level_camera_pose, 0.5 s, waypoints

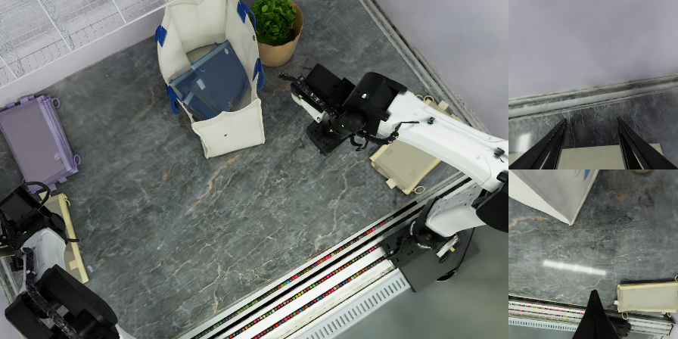R 142 842 298, -12 98 14, 76 0 65, 0. L -554 987 68, -74 64 -23, -34 -6 94, 67. Camera 1010, 0 97 26, 100 0 0
R536711325488598514576500565000 L361747267426564477466494594067

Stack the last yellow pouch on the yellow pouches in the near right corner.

R536710325488598514576500565000 L363752263429564471463501593068
